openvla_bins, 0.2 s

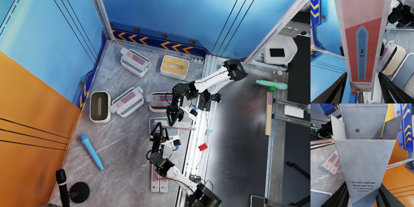R 92 111 1042, -21 94 -27, -39 -34 -86, 48. L 35 122 1066, 18 -94 29, 39 34 85, 70. Camera 1299, 0 -29 -96

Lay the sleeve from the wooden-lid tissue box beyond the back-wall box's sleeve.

128 128 128 128 128 128 101 128 128 128 129 127 127 165
